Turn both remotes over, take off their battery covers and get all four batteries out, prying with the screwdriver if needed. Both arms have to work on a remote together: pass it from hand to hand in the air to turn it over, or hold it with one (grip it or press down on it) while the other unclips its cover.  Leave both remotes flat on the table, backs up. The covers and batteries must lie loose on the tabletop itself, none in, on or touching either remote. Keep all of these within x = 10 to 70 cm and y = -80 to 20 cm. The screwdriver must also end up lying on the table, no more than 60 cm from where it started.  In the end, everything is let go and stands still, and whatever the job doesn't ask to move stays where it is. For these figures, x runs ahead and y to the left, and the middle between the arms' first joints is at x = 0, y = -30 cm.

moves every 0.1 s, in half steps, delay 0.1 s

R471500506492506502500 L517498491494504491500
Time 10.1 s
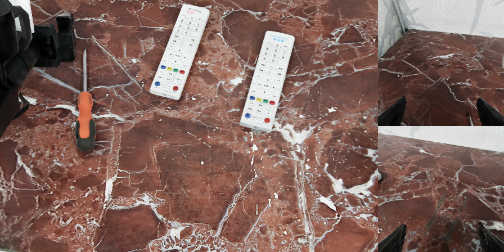C561 R585662357499548588600495503093 L442658388505538592600496496092

R441498511486510503500 L535496483488506480500
R424492519483514505500 L544490477487508474500
R427482524485522505500 L556482475486510468500
R439482522483530505500 L556484475485510466500
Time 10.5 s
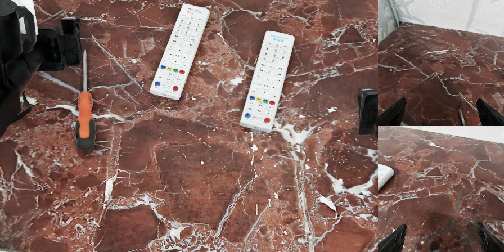C561 R573663359498556583600496504093 L447658384512543590599487493092

R442488517479532506500 L555486477483510467500
R441496513476534505500 L557484479483510465500
R441506511473534505500 L559482478483510463500
R442514505472532503500 L559480478483510465500
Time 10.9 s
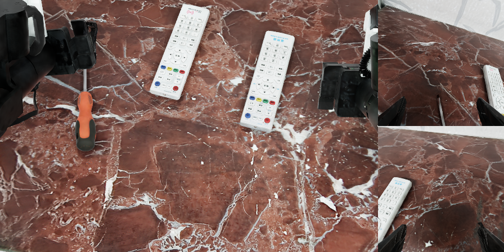C561 R559660364504562578600500496093 L455658380523548584595470490092

R443514503472532501494 L559480476483510465500
R443510503472532501493 L557478477483510465500
R445508502474530501500 L555476479485510466500
R469508496480524500500 L540476486491508473500
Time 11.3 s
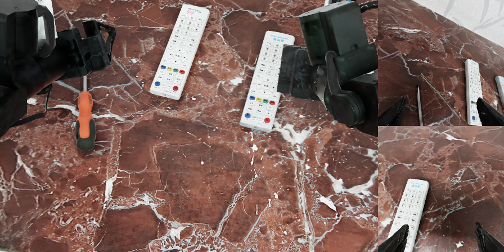C561 R545660367508572569599502486086 L463657376535552578589455490092

R480510492481522498500 L537476491493506477500
R486512490483520495500 L533476492494506479500
R477506498485518497500 L533474494496506480500
R475502497489516496500 L530470496499506482500
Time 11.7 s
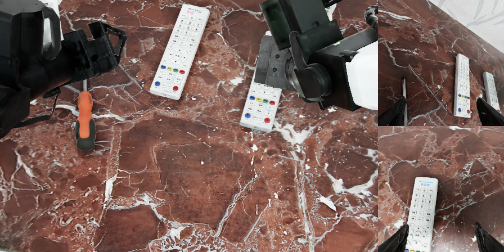C561 R539661368512578562598502479086 L468657373543553574583446491092

R483502495491514496500 L526470499499504484500
R489502496491512496500 L524470499501504485500
R493504497493512495500 L523470502502504487500
R492502500493510495500 L521472502502504487500
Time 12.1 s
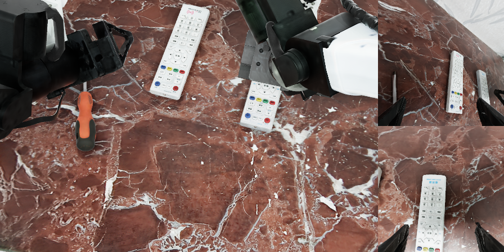C561 R537661368514580559597502475086 L470657372546552572581441491092

R489500498495510495500 L519472502502504489500
R489500498495508495500 L519472502502504489500
R496500499497506494500 L517472503504504491500
R502500498497506494500 L513472506505504493500
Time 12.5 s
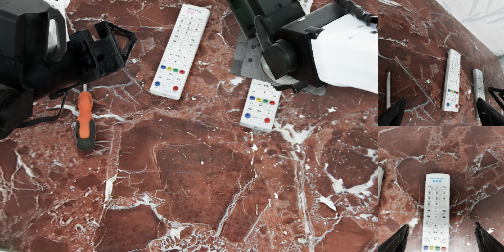C561 R534661368514581557596502473086 L472657371548552571579439492092

R506500499499506494500 L509474506505502495500
R504500499499504494500 L509474506506502497500
R504500501501504494500 L509474506506502497500
R502500502501504494500 L508472509507502497500
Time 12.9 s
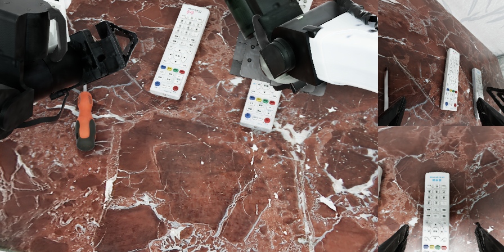C561 R535661368515582556596501472086 L472656371549552570578438491092

R502498502501504496500 L505476507507502497500
L505486503
L502494502
L502496502
